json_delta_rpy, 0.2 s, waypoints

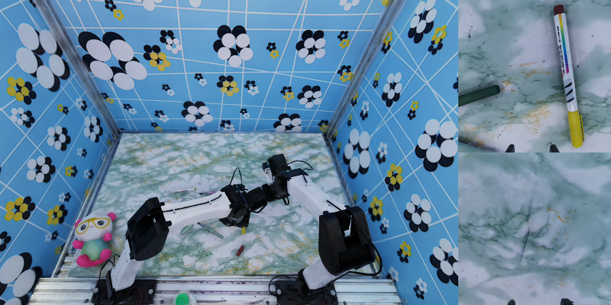R 333 -216 79, 29 8 -95, 30 -95 1, 32. L 233 -65 67, 21 1 -98, -20 -98 -6, 28. Camera -100 -45 895, 62 0 -78, 1 -100 0

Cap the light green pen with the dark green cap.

{"right": {"position": {"x": -0.3, "y": -0.1, "z": -0.3}, "grip": 0.34}, "left": {"position": {"x": 13.9, "y": 74.9, "z": 8.3}, "rotation": {"roll": 3.7, "pitch": 6.4, "yaw": -22.1}, "grip": 0.43}}
